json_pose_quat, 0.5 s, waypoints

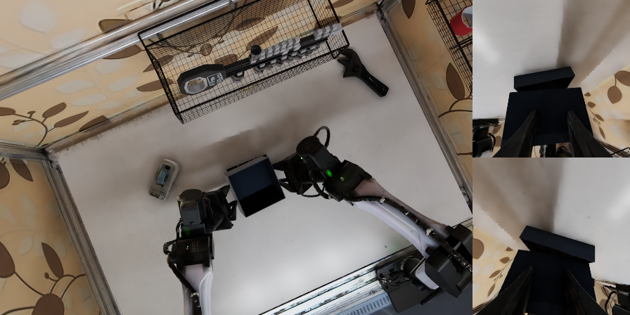R 410 -50 68, 23 61 -76, -96 2 -27, 41. L 409 98 97, 23 -58 -78, 96 1 27, 41. Camera 451 61 976, 5 -3 -100, -40 -91 0
{"right": {"position": [0.410, -0.050, 0.068], "rotation": [0.319, -0.688, 0.639, 0.130], "gripper": 0.041}, "left": {"position": [0.409, 0.098, 0.097], "rotation": [0.306, 0.692, 0.643, -0.118], "gripper": 0.041}}

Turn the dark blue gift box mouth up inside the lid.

{"right": {"position": [0.391, -0.069, 0.053], "rotation": [0.277, -0.682, 0.655, 0.169], "gripper": 0.040}, "left": {"position": [0.388, 0.074, 0.077], "rotation": [0.278, 0.687, 0.652, -0.163], "gripper": 0.040}}
